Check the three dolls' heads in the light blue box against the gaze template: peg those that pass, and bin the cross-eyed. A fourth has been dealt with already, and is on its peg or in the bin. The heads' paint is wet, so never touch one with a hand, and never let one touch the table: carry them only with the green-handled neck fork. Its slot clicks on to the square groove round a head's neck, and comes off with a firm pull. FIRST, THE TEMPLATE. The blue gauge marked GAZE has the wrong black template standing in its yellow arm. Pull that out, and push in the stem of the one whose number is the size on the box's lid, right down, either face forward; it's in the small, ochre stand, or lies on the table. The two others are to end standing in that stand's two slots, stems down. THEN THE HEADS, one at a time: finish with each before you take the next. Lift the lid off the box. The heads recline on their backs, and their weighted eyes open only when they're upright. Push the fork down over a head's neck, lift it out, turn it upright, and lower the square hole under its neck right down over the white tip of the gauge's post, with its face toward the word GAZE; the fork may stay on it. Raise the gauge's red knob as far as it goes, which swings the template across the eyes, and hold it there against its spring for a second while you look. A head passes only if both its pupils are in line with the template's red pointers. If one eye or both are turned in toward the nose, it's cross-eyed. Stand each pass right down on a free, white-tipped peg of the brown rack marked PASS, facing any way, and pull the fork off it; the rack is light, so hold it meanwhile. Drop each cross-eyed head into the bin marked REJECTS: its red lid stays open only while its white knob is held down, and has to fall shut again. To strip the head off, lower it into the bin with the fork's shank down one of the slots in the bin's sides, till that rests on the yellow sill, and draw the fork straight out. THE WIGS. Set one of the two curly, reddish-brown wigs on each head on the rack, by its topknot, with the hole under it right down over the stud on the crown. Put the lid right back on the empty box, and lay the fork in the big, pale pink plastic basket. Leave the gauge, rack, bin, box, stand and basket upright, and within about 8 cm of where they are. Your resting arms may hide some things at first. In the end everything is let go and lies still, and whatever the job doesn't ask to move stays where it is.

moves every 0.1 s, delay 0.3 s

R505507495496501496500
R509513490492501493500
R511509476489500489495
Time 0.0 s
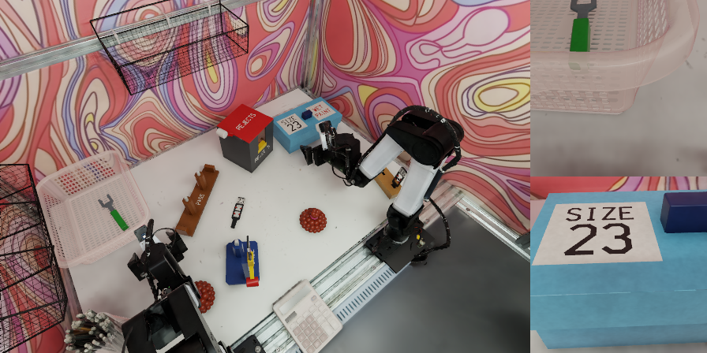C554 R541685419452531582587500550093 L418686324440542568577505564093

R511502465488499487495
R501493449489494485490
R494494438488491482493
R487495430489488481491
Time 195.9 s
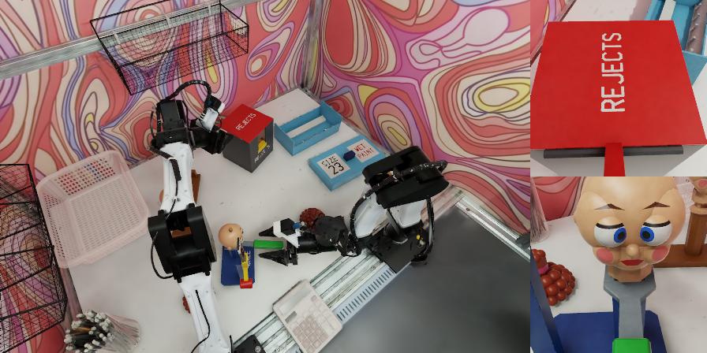C554 R495679318401514499499502600055 L468651398552552568580500440059

L499502502
L499502501
L499502500
L500502500
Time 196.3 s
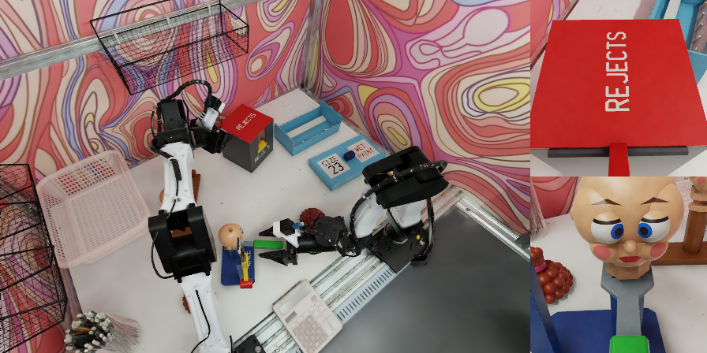C554 R495679319401515499500502600055 L468651399550552569581501441059

L500502499
hold
hold
hold
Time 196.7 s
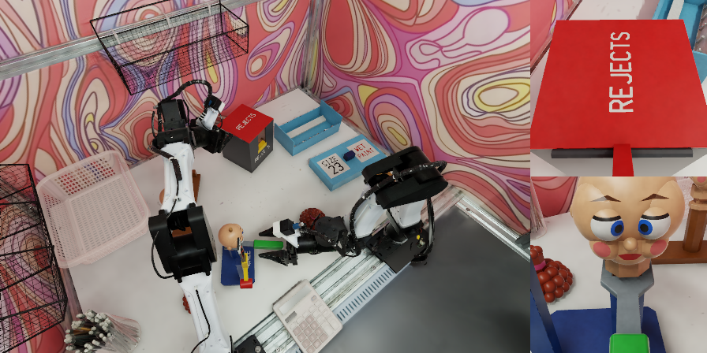C554 R495680319401515499500502600055 L468651399549552570581501442059

hold
R500499500500500501460
R500499500500500501460
R500499500500500501464
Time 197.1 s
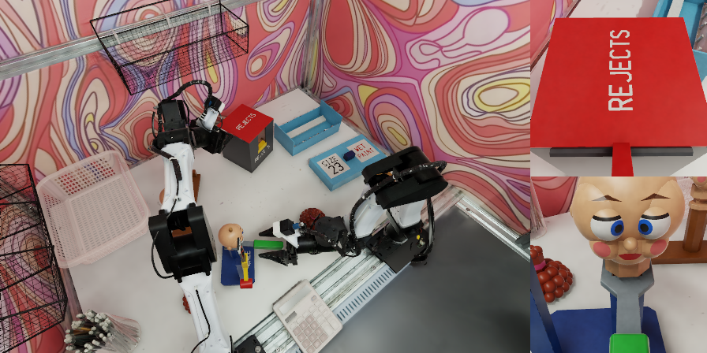C554 R495680319401515499500502600055 L468652399549553569581501442059

R500498500500499501480
R500498499500499501481
R500498499500499501481
R500495499
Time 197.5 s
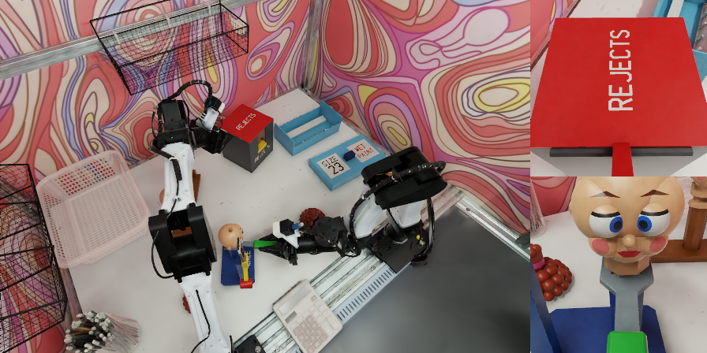C554 R495680319401515499500502600020 L468652399549553569581501442059

R500493499500500502490
R500487499500500504490
R499481500500500506490
R500474500499500507490
R500468500499500509490
R500466500499499510490
R500468500499500509490
R501475500499500508490
R501478499500499507490
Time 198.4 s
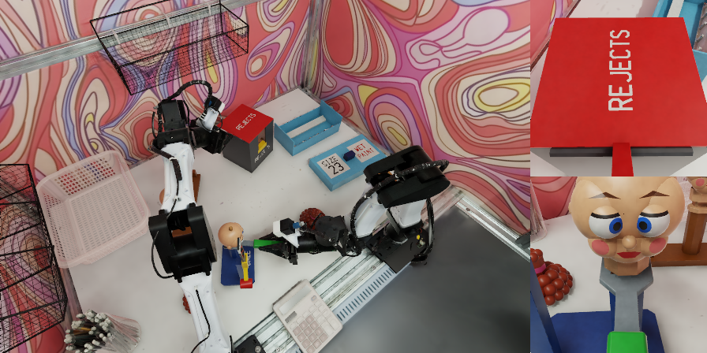C554 R495678319401513499500502600020 L468652399549553569581501442059

R501482500500500505490
R501483500500500505490
R501483500500500505490
R501485500500500505490
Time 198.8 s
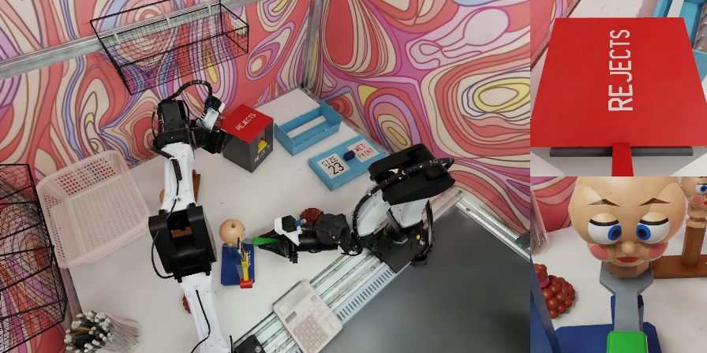C554 R494675319401511499500503600019 L468652399549553569581501442059

R501487500500500504490
R501492500
R501495500
R500498500
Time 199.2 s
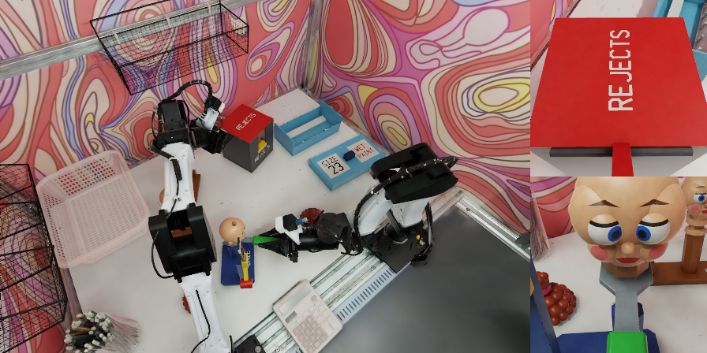C554 R494672319400508499500503600019 L468652399549553569581501442059

hold
hold
hold
hold
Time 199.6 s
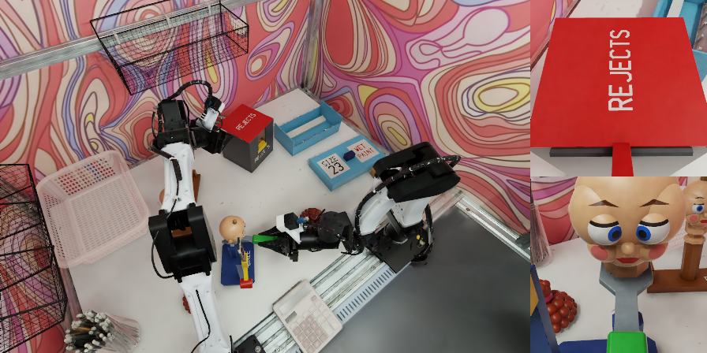C554 R494671319400506499499503600019 L468652399549553569581501442059

hold
R503505503500499497490 L500500500500500499460
R505508506501499494490 L500500500500500499460
R514509521501501490490 L500500500500500500460
R521510536500503487490 L500500500500500500471
R529512552500506484490 L500500500500500500471
R532516559499508482490 L500500500500500500470
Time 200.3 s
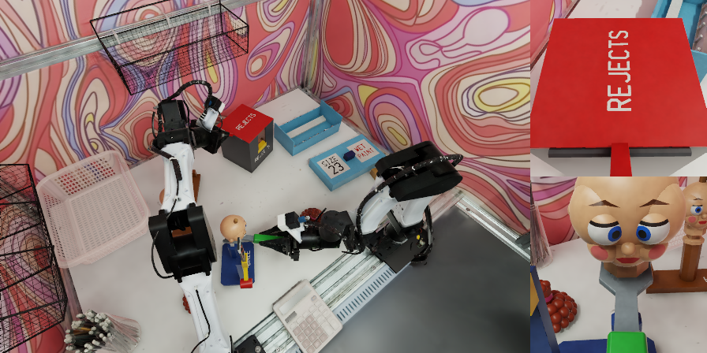C554 R496670320400507499500503600019 L468652399550552569581501441030

R534520561497509481490 L498504498500500501490
R535523562496510480490 L495508496500501503490
R534521562495512480490 L492519491497500505490
R534517562495514481490 L490529488494500507490
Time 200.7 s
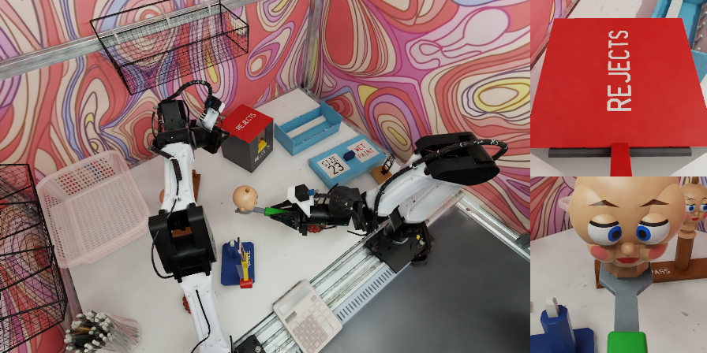C554 R504665339401511511512504599019 L468652399550552569581501441030

R530510561495515483490 L491539487490499508490
R525499562495517487490 L491545488487498509490
R518489558497516491490 L495546493486498510490
R514484553498515493490 L499549498485498510490
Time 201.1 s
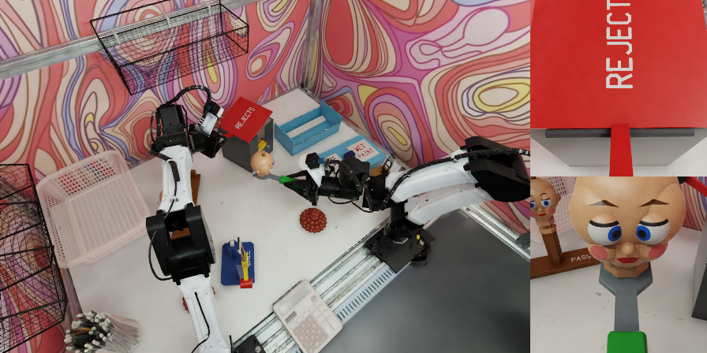C554 R515663364407521531532504595019 L466656396549555568581501441030

R507485541498511495490 L502542503488499508490
R501487534498508496490 L505531508492500506490
R496495522498505497490 L504518507495500503490
R495500514498503497490 L503509504497500502490
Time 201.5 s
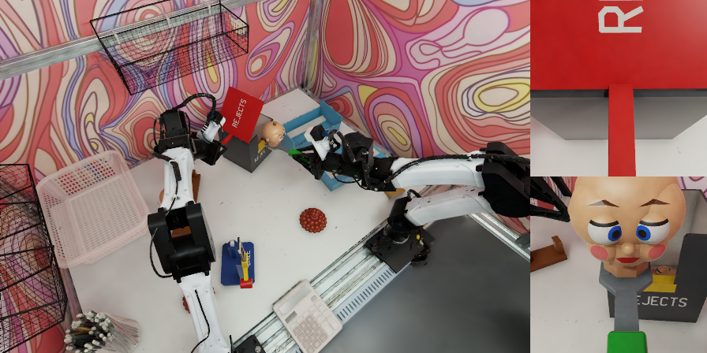C554 R521657384417525550552502586019 L465665395545564563581501441030

R497502507498501498490 L502504502
R498500505 L501503501
R498499505 L501503501
R498499505 L501503501
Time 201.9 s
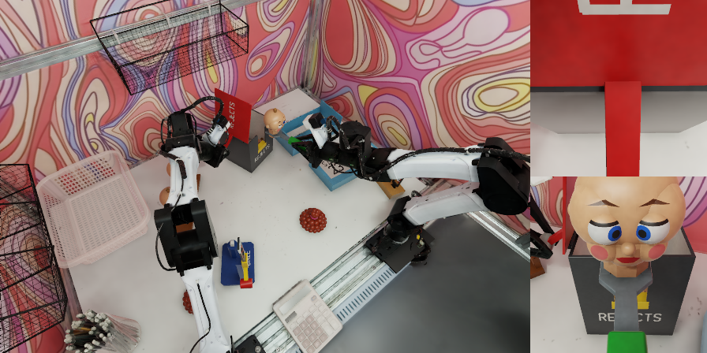C554 R521654390420525554556502583019 L466671396543568559581501441030

R498499505 L501503501
R498499505 L501503501
R498500503 L501502501
R499501501
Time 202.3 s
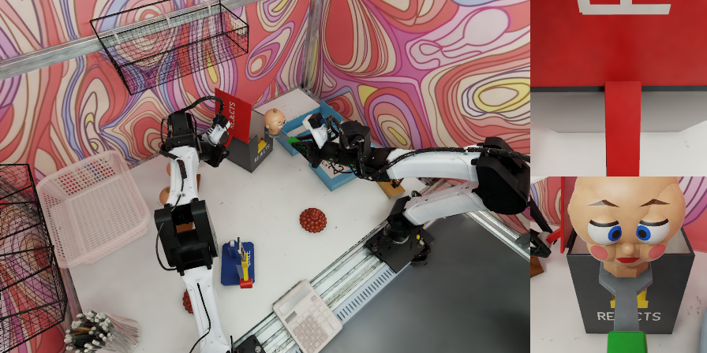C554 R521654391420526554556502583019 L466671396542569559581501441030

R500503500
R500503500
hold
hold
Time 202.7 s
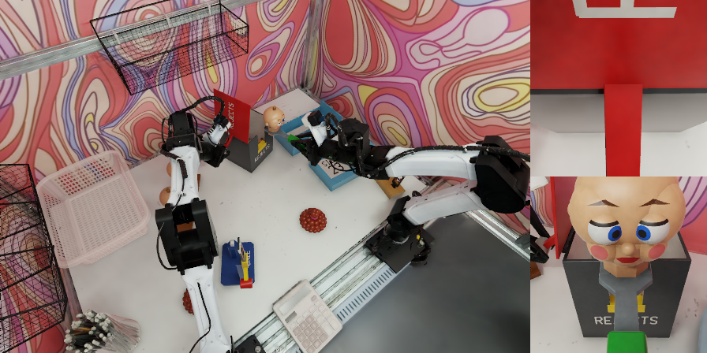C554 R520654392420526554557502582019 L466672397542569559581501441030

hold
hold
hold
hold
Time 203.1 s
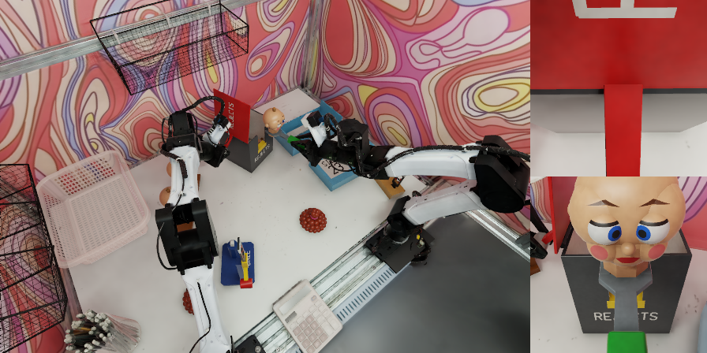C554 R520654392421527554557502582019 L466672397542569559581501441030

R492495505501500501490
R485491511502500503490
R470492522502500503490
R461492529503500503490
R456492533504500504490
R458490532505500506490
R469498523505500507490
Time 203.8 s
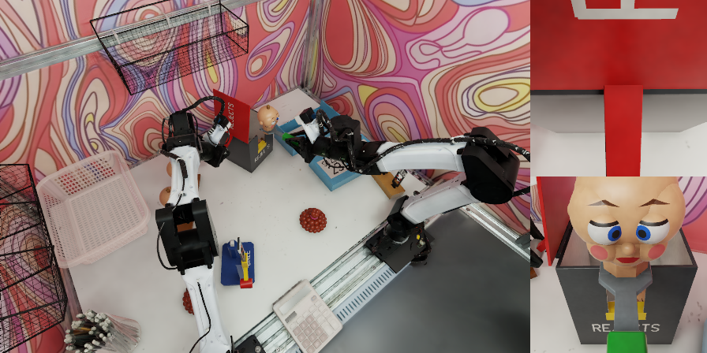C554 R513655398421529554557502582019 L466672397542569559581501441030

R479508515505500507490
R489523507504500505490
R494533504503500503490
R498538500502500502490
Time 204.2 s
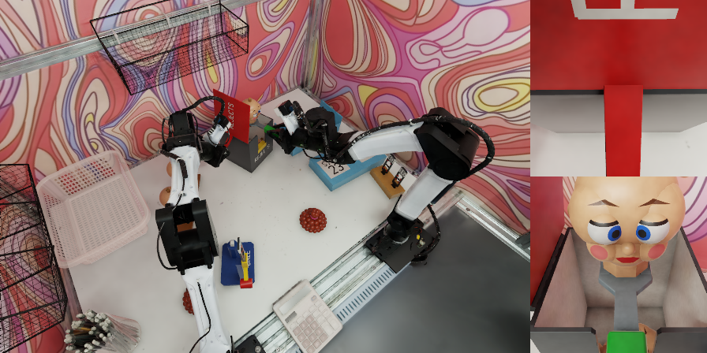C554 R502657406421527554557502582019 L466672397542569559581501441030

R501540498500500500490
R503534497
R503529497501500501490
R504526497500500501490
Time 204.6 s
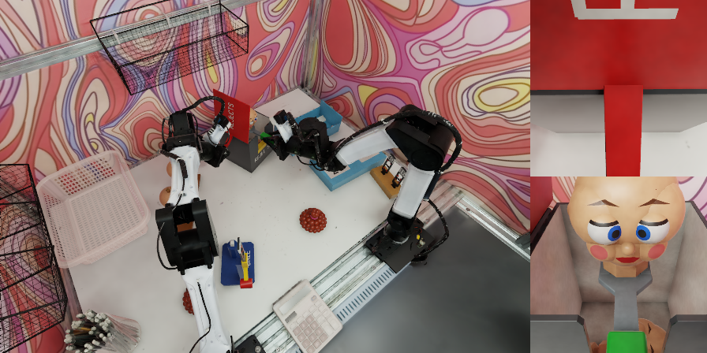C554 R499668408420527554557502582019 L466672397542569559581501441030

R504525496500500500490
R506519495499500499490
R507517495
R511516491
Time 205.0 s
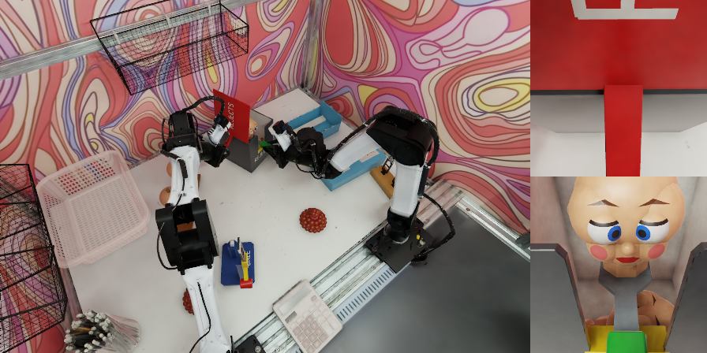C554 R499678408421528554557502582019 L466672397542569559581501441030

R515516488
R521515484
R524509482
R528511479498500497490
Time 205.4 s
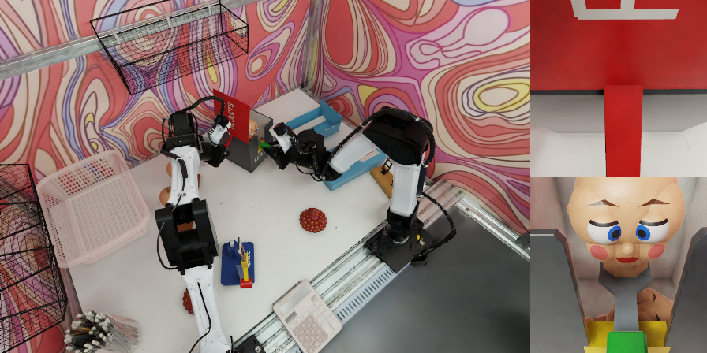C554 R499679407421527554557502582019 L466672397542569559581501441030

R528513479497500497490
R529513479496500496490
R530513478496500494490
R530508477496500494490
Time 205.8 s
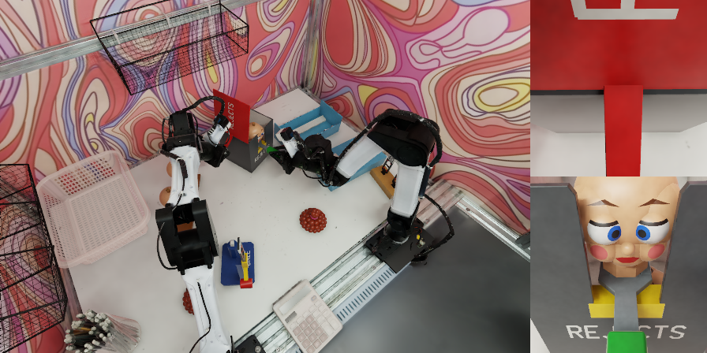C554 R506680403420527554557502582019 L466672397542569559581501441030

R529504478496500495490
R523500483497500497490
R517500487498500498490
R512507490498500497490
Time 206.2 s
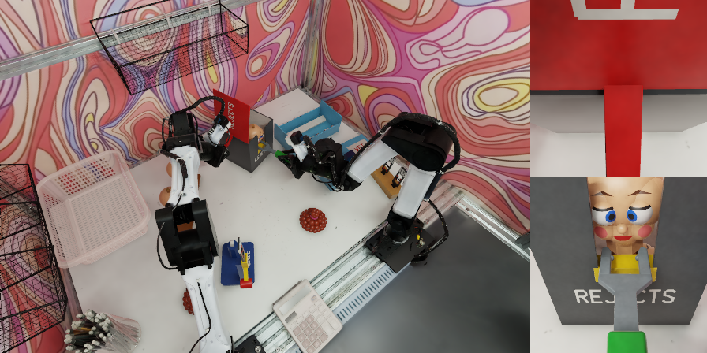C554 R512679398421528554557502582019 L466672397542569559581501441030

R510513491497500496490
R509516492496500495490
R509515493497500496490
R509514493497500496490
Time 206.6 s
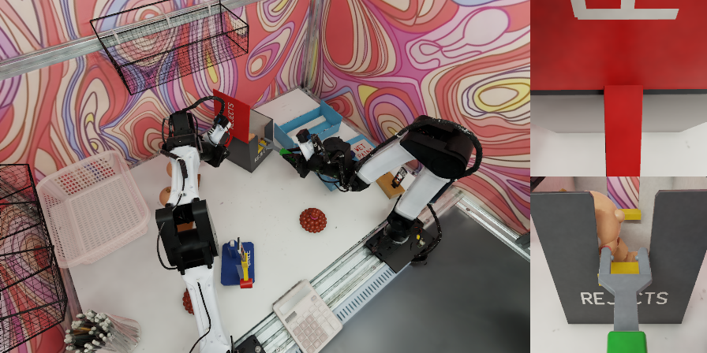C554 R515674396420526555557502582019 L466672397542569559581501441030

R508512493497500497490
R506509495498500497490
R503505497
R502502498
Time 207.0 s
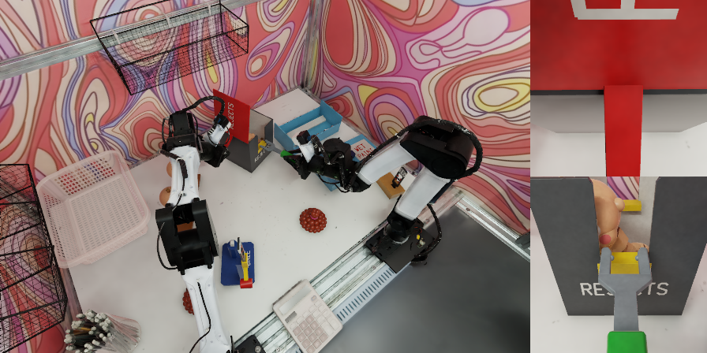C554 R517677395421529554557502582019 L466672397542569559581501441030

R501502499
hold
hold
hold
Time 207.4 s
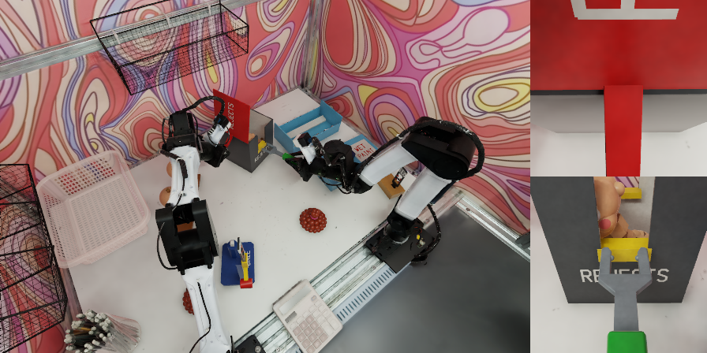C554 R518678394421531554557502582020 L466672397542569559581501441030

R503503496498499498490 L500491501504501498490
R507506492497498496490 L501483502507501495490
R511504482497493494490 L500473499510501493490
R513502474497489493490 L498462495512501490490
R514500462498480492490 L499452493511501490490
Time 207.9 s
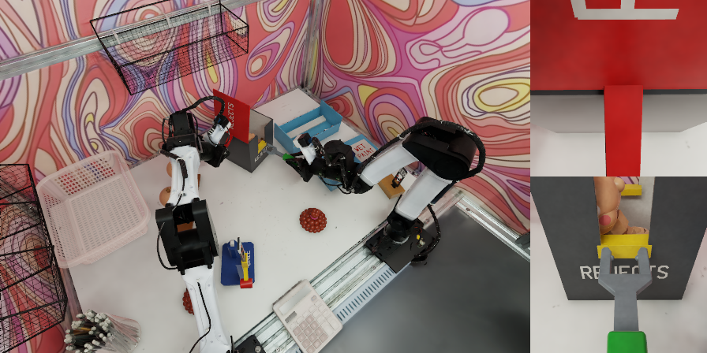C554 R518678394422532554557502582020 L466672397542569559581501441030

R514500453498472491490 L502445493510500489490
R511499448500464491490 L506442499510500490490
R507498445501458491490 L509439504511500490490
R497495451503456491490 L509442507512501493490
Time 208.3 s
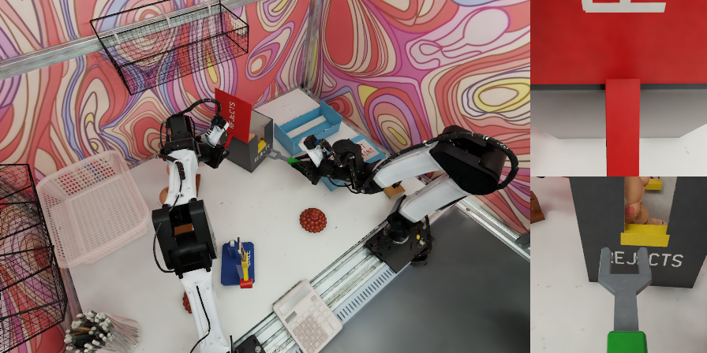C554 R522675387417534545548501588020 L466670396545564562581500441030

R487488459504455492490 L509443510513502495490
R473477472505457494490 L509452508512502496528
R466476480504459495490 L508462505510502496528
R458479488503464494490 L506473503507501497524
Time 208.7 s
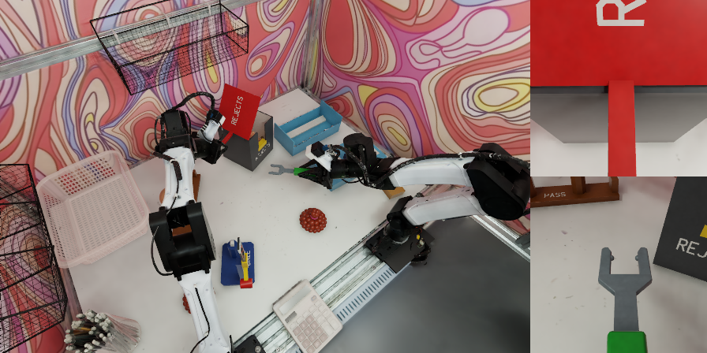C554 R525672375409539516515495599020 L465663397547561564582498443030

R454482492502467494490 L501476502507501499500
R452484494502473496490 L498476502507500500500
R452486497501479497490 L497477502507500501500
R459492496500485498490 L495477495506501501500
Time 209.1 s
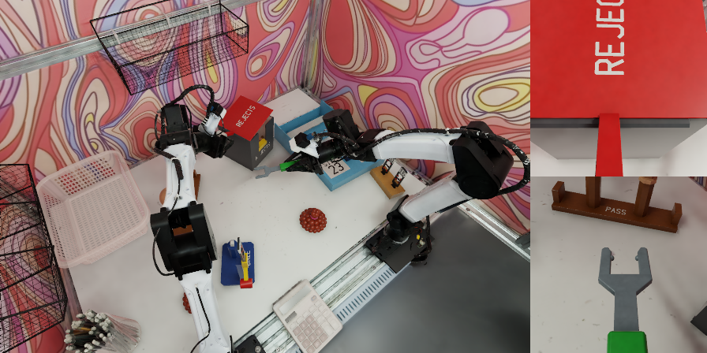C554 R512662374411544486479488597020 L468658398550557566581496442056

R464495496500489499490 L494477488505503502500
R476499494499492500490 L492477475502505503500
R484501494498494500490 L487483463499507505500
R491502495497496500490 L484491444494511509500
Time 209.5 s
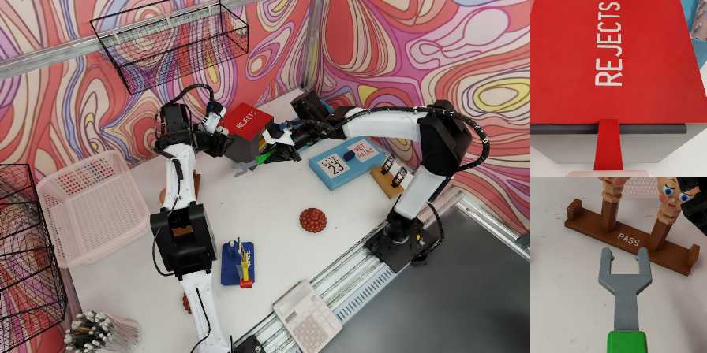C554 R496656375416546472461484591020 L469656398551555567581497441056

R494501496497497500490 L485497431491516513500
R495501496497497500490 L491501422491523518505
R495500496498497500490 L497502417492529521505
R495500496498497500490 L507507431495530521505
